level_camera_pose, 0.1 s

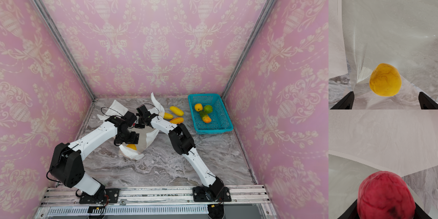R -212 844 574, -61 69 38, 7 -43 90, 61. L -214 775 375, 2 99 10, 100 -2 -4, 88. Camera 880, 0 77 63, 100 0 0
R447711393439569538507457590061 L447694344502599510600498496088

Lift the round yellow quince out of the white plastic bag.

R447711393439569538507457590055 L446696342499600509600501497089
